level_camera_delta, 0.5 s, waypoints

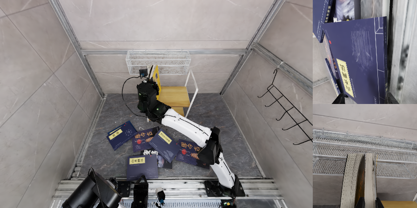R -29 385 499, 13 -4 99, 98 -15 -14, 12. L -71 748 82, 3 59 81, -2 81 -58, 47. Camera 801, 0 76 65, 100 0 0

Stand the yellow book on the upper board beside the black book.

R502504500499500499499 L500500500500500500499
